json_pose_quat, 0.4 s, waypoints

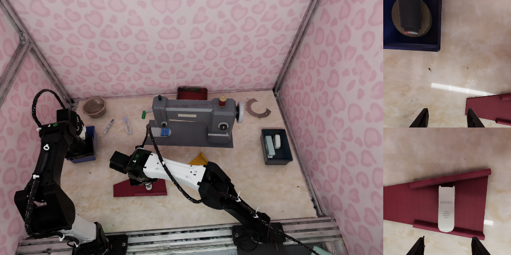R 228 125 103, 25 5 -97, 16 -99 -1, 48. L 319 352 165, 18 3 -98, 18 -98 0, 40. Camera -137 -36 998, 55 -4 -83, -7 -100 0
{"right": {"position": [0.228, 0.125, 0.103], "rotation": [0.017, -0.989, -0.077, -0.126], "gripper": 0.048}, "left": {"position": [0.319, 0.352, 0.165], "rotation": [0.007, -0.992, -0.089, -0.093], "gripper": 0.040}}

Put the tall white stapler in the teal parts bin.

{"right": {"position": [0.232, 0.131, 0.052], "rotation": [0.010, -0.990, -0.064, -0.129], "gripper": 0.050}}
